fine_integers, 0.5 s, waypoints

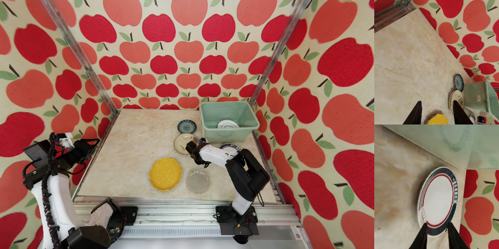R 299 -240 76, 44 -68 -59, 12 -61 78, 27. L 263 385 266, 86 -14 -49, 32 -60 73, 40. Camera -53 -54 793, 63 0 -77, 0 -100 0
29852,-24014,7641,22117,3792,4454,2728,26312,38466,26601,21181,9445,11261,4014

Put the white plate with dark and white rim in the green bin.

29596,-25245,2736,22099,3803,4070,2592,26306,38470,26575,21176,9437,11264,4034
